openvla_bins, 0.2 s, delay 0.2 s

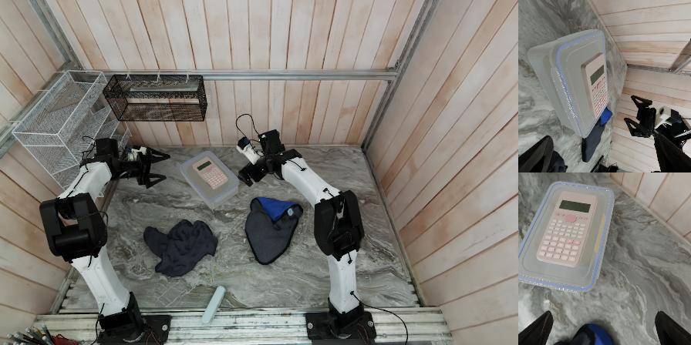R -37 -12 945, -54 11 84, 64 -59 49, 92. L -344 -20 931, 78 -8 62, 36 -75 -56, 96. Camera 890, 0 -63 -78

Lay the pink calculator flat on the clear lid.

133 128 127 128 127 126 247 128 128 128 128 128 128 255
